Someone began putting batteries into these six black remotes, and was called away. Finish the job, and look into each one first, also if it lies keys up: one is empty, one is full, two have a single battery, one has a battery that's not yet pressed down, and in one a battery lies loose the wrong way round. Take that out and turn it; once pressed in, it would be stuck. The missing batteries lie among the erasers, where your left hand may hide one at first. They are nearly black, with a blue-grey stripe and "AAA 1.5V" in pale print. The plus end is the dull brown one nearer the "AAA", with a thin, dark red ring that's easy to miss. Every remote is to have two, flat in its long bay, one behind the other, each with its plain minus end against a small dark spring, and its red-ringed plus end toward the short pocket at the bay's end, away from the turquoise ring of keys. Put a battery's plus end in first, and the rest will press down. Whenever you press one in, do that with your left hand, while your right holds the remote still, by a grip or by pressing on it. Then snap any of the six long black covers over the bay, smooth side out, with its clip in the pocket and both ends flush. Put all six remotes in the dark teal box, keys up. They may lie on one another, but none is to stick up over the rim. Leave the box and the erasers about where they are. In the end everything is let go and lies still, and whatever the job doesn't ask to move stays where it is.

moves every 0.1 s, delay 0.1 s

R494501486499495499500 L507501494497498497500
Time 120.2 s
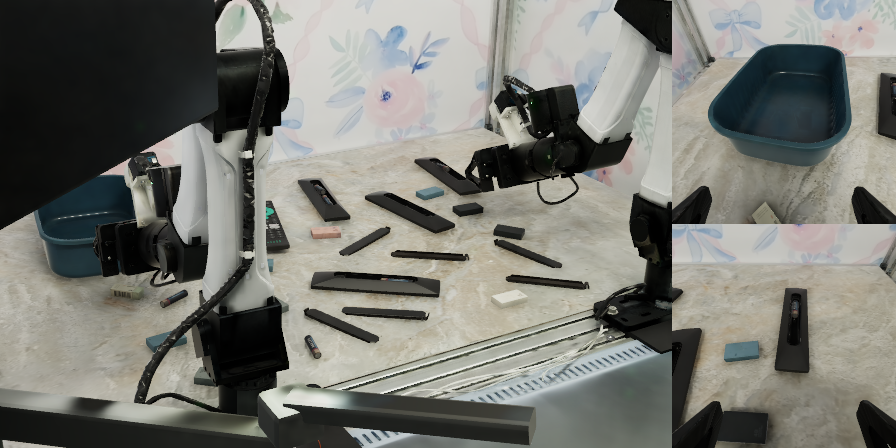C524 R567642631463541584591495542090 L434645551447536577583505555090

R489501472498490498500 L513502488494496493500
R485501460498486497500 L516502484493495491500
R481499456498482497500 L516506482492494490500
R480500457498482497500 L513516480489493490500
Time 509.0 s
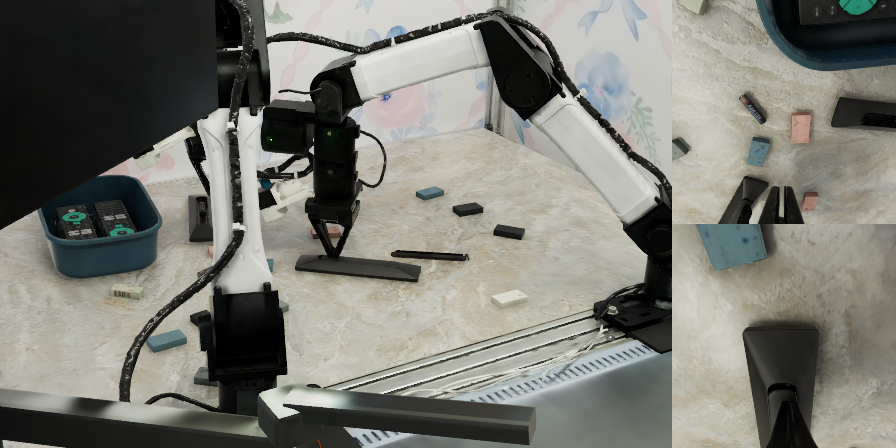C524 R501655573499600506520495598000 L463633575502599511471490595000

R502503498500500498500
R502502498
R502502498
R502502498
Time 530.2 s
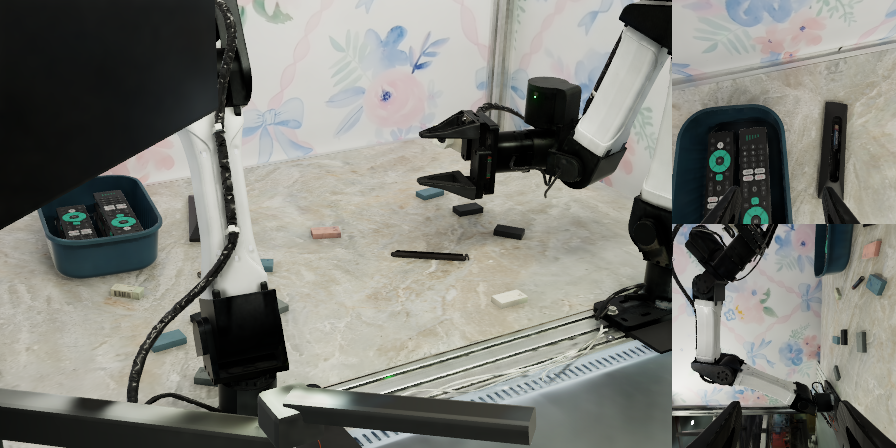C524 R534618575403506478506600500064 L432617598484579558596500528051

L538518500493503498506
L533528502493503499500
L527540501493503499500
L522545503494503499500
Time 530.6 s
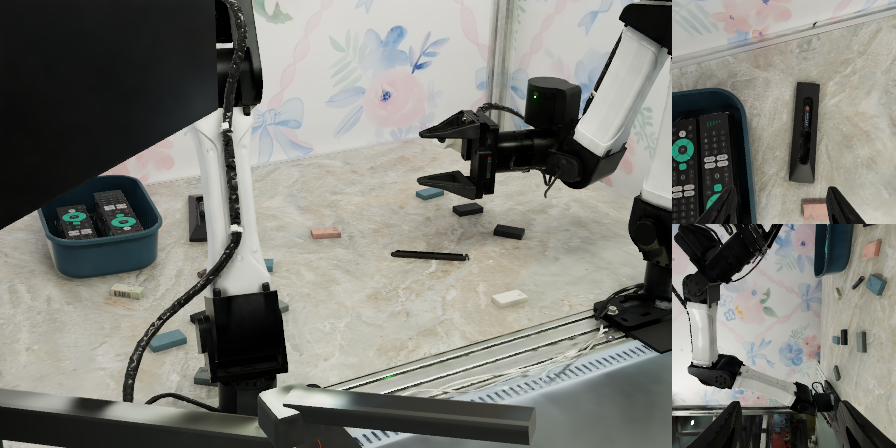C524 R534618575403506478506600500064 L444621598488584553597499523056

L517549504495504499500
L511534505497502500500
L509532506499503500500
L509531506499504500500
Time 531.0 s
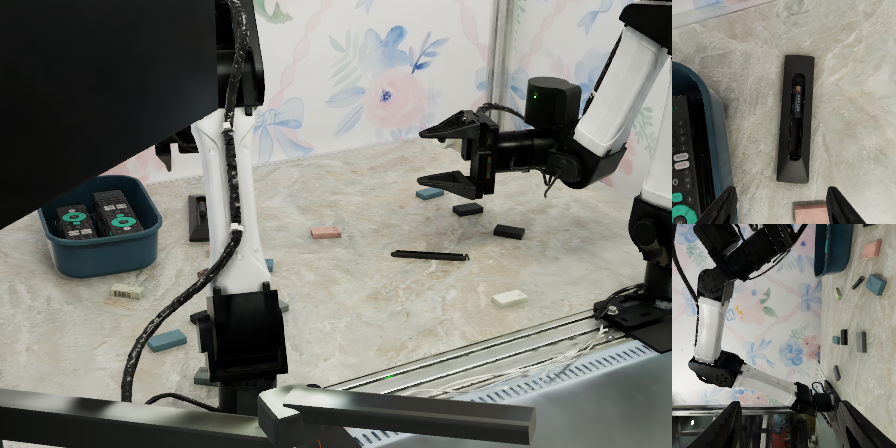C524 R534618575403506478506600500064 L448635598491587548598499520056

L510535505499505500500
L510535504498505500500
L510530503498505500500
L509523504500504500500
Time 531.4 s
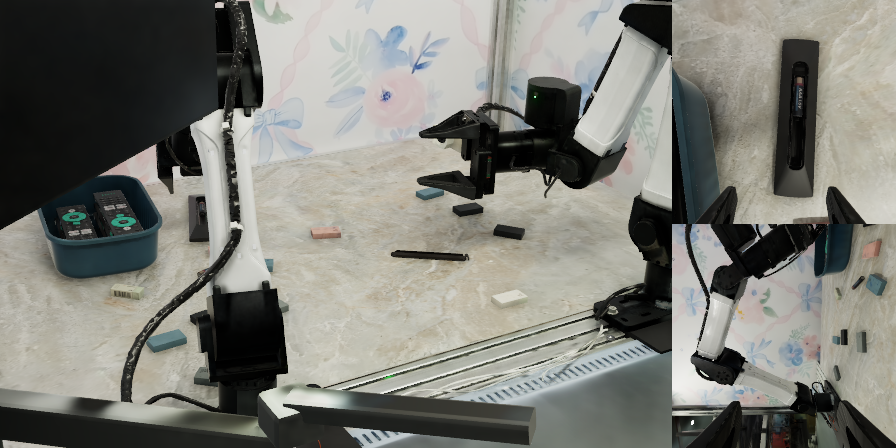C524 R534618575403506478506600500064 L448644598492588546598499519056

L509518504501504500500
L510517503500504500500
L510516503500504500500
L510516502499504500500
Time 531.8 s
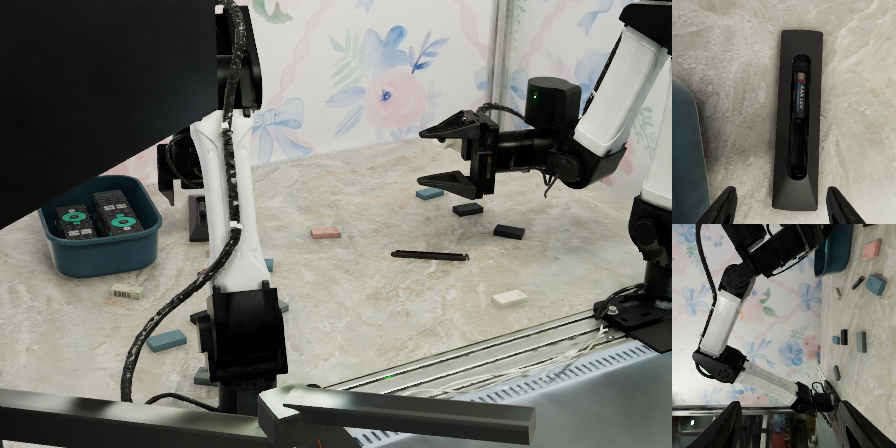C524 R534618575403506478506600500064 L448649599492588546598499519056

L510516500499504500500
L510516500499504499500
L510515500499503499500
L510511500499503499500
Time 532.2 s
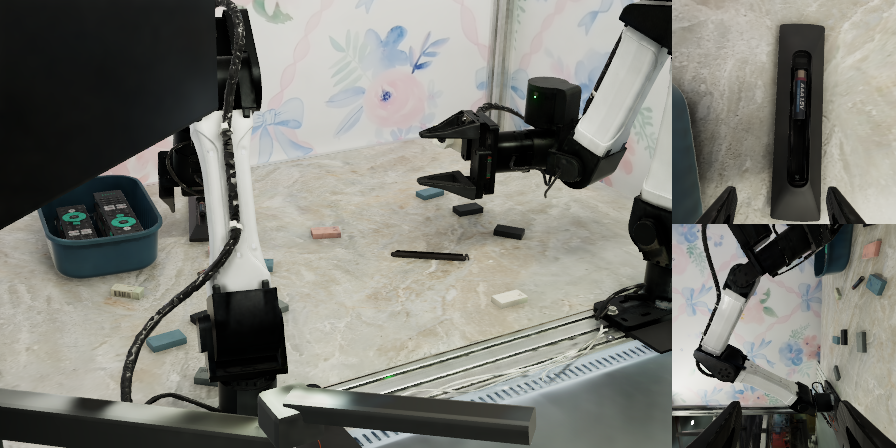C524 R534618575403506478506600500064 L448652599492588547598499518056

L509509500499503500500
L510507499499503500500
L510507499499503499500
L510507498499503499500
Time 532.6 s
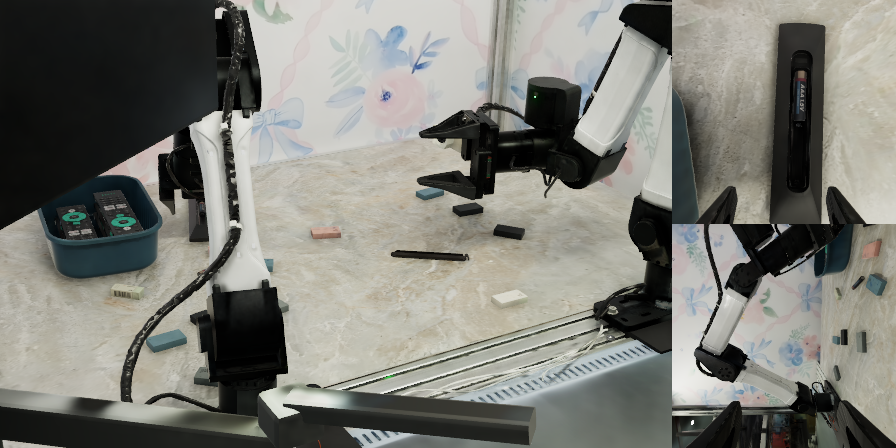C524 R534618575403506478506600500064 L448653600492588547598499518056

L510507499499503499500
L508506499499503500500
L506503500
L502502500
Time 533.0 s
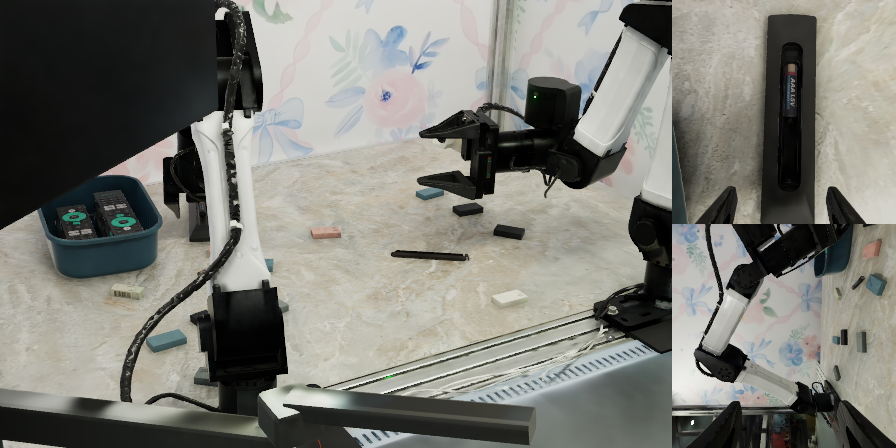C524 R534618575403506478506600500064 L450654599493588546599499516056

hold
hold
hold
R505496510500504500500 L500509500
R510493521500508500500 L502517501499501499500
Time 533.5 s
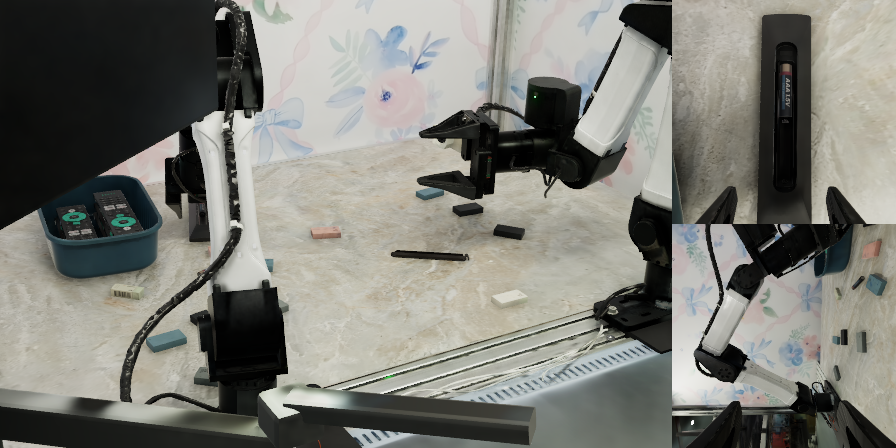C524 R535618575403506478506600500064 L451654600493588547599499515056

R515489533500512500500 L502520501
R517486538500514500500 L501519501
R512490526499510500500 L500509502
R506496513498505499500 L500501503
